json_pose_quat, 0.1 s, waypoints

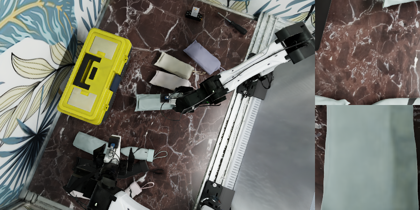R 285 -56 59, 47 18 -86, 37 -93 1, 52. L 425 197 151, 14 -57 -81, -98 -20 -4, 93. Camera 312 72 909, 4 -11 -99, -94 -35 0
{"right": {"position": [0.285, -0.056, 0.059], "rotation": [0.045, -0.948, -0.181, -0.258], "gripper": 0.052}, "left": {"position": [0.425, 0.197, 0.151], "rotation": [0.180, 0.732, -0.608, 0.248], "gripper": 0.093}}

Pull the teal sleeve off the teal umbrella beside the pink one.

{"right": {"position": [0.289, -0.049, 0.090], "rotation": [0.087, -0.911, -0.296, -0.275], "gripper": 0.012}, "left": {"position": [0.403, 0.182, 0.148], "rotation": [0.230, 0.676, -0.664, 0.223], "gripper": 0.094}}
